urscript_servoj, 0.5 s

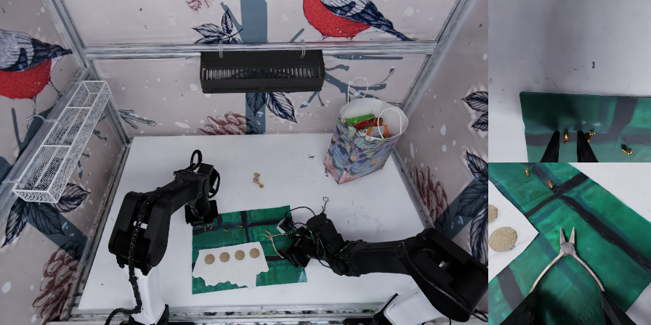R joints 37 88 24 19 -11 -12, 248 -71 18, 42 58 -70, 81 -59 0, 62. L joints -17 110 72 -52 2 -28, 327 198 21, 0 0 -100, 18 -98 0, 18. Camera -123 64 886, 64 0 -77, -2 -100 -1
servoj([0.6470, 1.5375, 0.4127, 0.3400, -0.2003, -0.2155]) # right
rq_move(84) # right
servoj([-0.2910, 1.9186, 1.2645, -0.9028, 0.0288, -0.4835]) # left
rq_move(206) # left

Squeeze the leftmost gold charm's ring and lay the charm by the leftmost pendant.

servoj([0.6472, 1.5375, 0.4125, 0.3400, -0.1998, -0.2145]) # right
rq_move(83) # right
servoj([-0.2900, 1.9217, 1.2330, -0.8765, 0.0294, -0.4783]) # left
rq_move(208) # left
